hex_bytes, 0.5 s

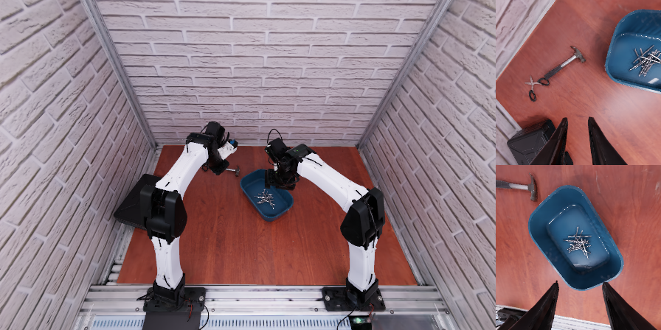R 120 720 482, -14 97 20, 99 14 0, 59. L -110 703 561, 9 94 34, 73 17 -66, 28. Camera 882, 1 77 64, 100 -1 0

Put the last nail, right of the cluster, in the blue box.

7F88048007F97FB80052B800800800800800800AE5
